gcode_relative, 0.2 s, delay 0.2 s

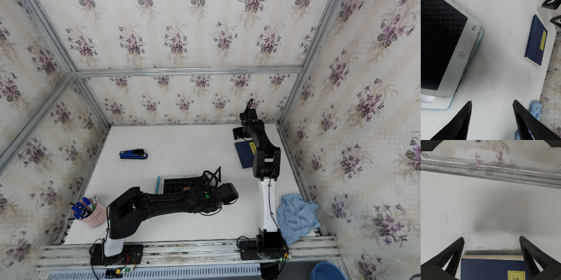R 617 -299 35, 50 8 -86, 16 -99 0, 90. L 217 -136 76, 51 -27 -81, 38 -78 50, 64. Camera -125 -70 894, 63 -3 -77, -3 -100 1

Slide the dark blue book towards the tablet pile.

T1 G91 G1 X-0.2 Y-0.4 Z0.1 A-0.3 B0.1 C-0.3 S90.4
T2 G91 G1 X0.0 Y0.0 Z0.0 A0.0 B0.0 C0.0 S62.8
